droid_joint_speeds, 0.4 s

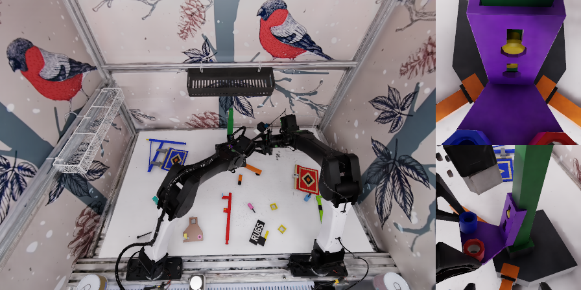R joints 8 117 93 -29 -56 -48, 466 -100 176, 22 87 -44, 97 -25 -1, 41. L joints -43 125 102 -40 -25 -41, 432 -1 106, 60 4 -80, 7 -100 1, 73. Camera -126 65 876, 65 -1 -76, -2 -100 -1

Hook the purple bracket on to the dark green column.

[0.00, 0.00, 0.00, 0.00, 0.00, 0.00, 0.55, -0.01, -0.03, -0.18, 0.28, -0.12, 0.04, 0.63]
